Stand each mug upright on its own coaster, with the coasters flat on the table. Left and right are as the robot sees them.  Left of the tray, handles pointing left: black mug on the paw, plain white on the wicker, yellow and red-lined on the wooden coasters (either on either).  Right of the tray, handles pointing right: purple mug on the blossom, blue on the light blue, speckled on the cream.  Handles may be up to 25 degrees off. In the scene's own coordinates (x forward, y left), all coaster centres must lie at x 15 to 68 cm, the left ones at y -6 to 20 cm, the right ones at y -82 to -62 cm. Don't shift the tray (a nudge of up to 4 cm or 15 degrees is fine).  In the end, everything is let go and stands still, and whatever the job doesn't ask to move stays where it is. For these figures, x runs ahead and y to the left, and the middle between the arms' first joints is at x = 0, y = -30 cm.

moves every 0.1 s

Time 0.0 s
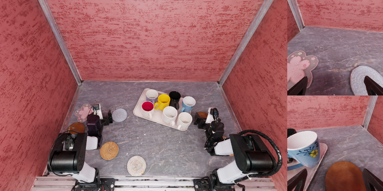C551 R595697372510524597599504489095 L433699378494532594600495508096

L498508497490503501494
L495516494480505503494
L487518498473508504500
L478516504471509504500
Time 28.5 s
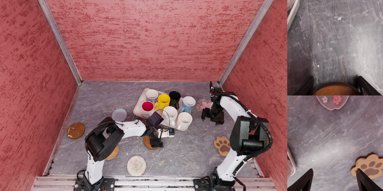C551 R601702359508600499593492464075 L527720338551586500500501400076

L427504514499498503500
L426504511498497503500
L426504508498497503500
L426504505498497503500
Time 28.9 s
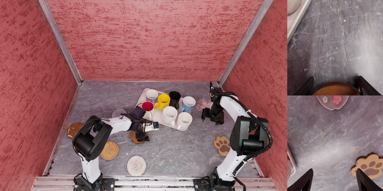C551 R600702359508600499593493464075 L504719348551586506510501400076

L427504502497497502500
L428505499496497502500
L429505497496497502500
L429506491496499503500
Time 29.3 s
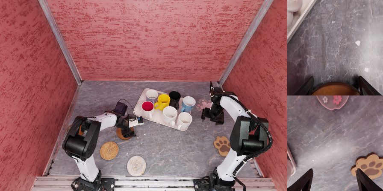C551 R600702359508600499593493464075 L482719356550586512520502402076

L429506487495502503500
L431506484494506506500
L433506483493510508500
L442504486493512510500
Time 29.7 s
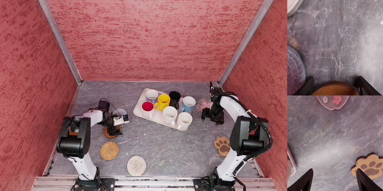C551 R600702359508600499593493464075 L460719359546588512522502402076

L452503490493513510500
L466502488493511507500
L475502486492509505500
L488490482491504502500
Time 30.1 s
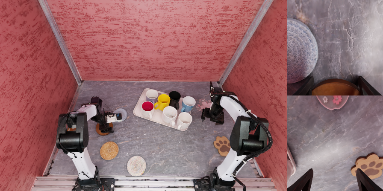C551 R600702359508600499593492464075 L449719362539592508515503401076

L497479481491501501500
L500470488491492502500
L500464496492484504500
L501470512492467507500
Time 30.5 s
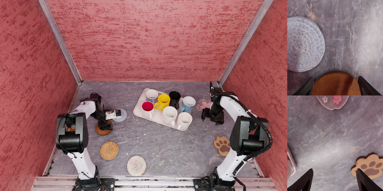C551 R600702359508600499593492464075 L448712364536593508523500403076

L503480522490454509500
L503489528489443508500
L501494531489436507500
L498498532490431505500
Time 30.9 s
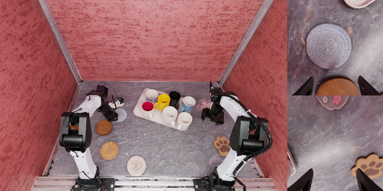C551 R600702359508600499593492464075 L451707375522596517566498425076

L498498532492430504500
L498496532495429503500
L498496531498429503500
L497496527500435502500
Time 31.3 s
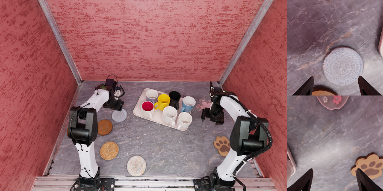C551 R600702359508600499593492464075 L454705389507597525598498480076

L497497523501440502500
L497501514501457502500
L497505507500472502500
L494507497498484502500
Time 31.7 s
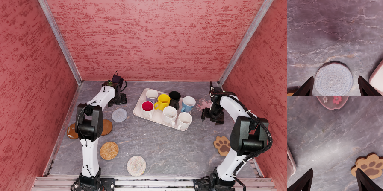C551 R600702359508600499593492464075 L456704397497596529598498518076

L493505495497491502500
L493503495497494503500
L493501495498497503500
L494502493497498503500
